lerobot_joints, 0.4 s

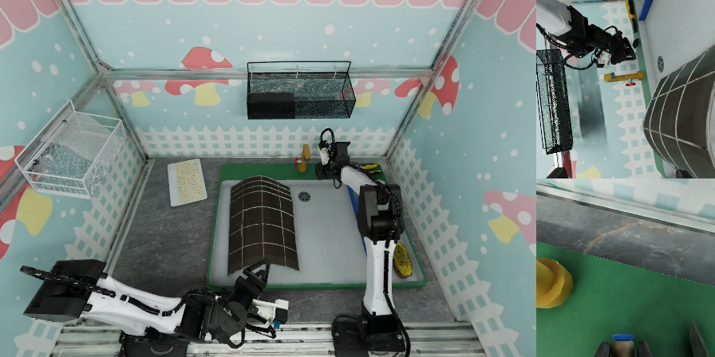R joints 6 133 102 -16 -9 -9, 598 -225 73, 65 20 -73, 29 -96 0, 18. L joints -95 70 25 27 -61 80, 125 1 192, 84 -52 -17, -9 18 -98, 64. Camera -126 -7 878, 64 0 -77, 2 -100 2
{"right_j1.pos": 5.9, "right_j2.pos": 132.6, "right_j3.pos": 101.7, "right_j4.pos": -16.2, "right_j5.pos": -8.8, "right_j6.pos": -8.9, "right_grip.pos": 19, "left_j1.pos": -95.3, "left_j2.pos": 70.3, "left_j3.pos": 24.9, "left_j4.pos": 26.8, "left_j5.pos": -60.9, "left_j6.pos": 79.7, "left_grip.pos": 69}

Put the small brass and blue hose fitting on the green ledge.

{"right_j1.pos": 5.5, "right_j2.pos": 134.8, "right_j3.pos": 100.1, "right_j4.pos": -10.8, "right_j5.pos": -9.8, "right_j6.pos": -9.1, "right_grip.pos": 11, "left_j1.pos": -95.9, "left_j2.pos": 71.4, "left_j3.pos": 21.5, "left_j4.pos": 34.8, "left_j5.pos": -60.2, "left_j6.pos": 87.7, "left_grip.pos": 69}
